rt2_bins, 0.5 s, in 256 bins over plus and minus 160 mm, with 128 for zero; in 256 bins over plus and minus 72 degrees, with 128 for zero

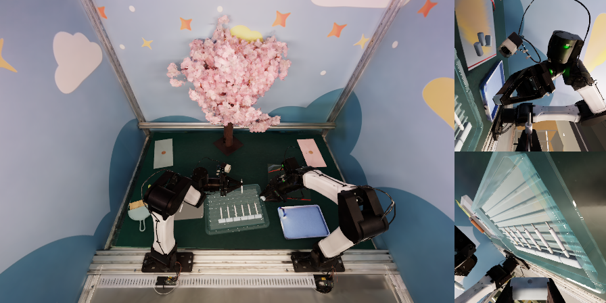R 250 -107 87, -9 73 -68, -50 -62 -60, 31. L 288 8 135, 0 -100 -1, 2 -1 100, 4. Camera -128 66 883, 63 0 -77, 0 -100 0

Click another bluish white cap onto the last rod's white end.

0 87 173 142 171 104 133 190 128 128 128 128 128 128 252
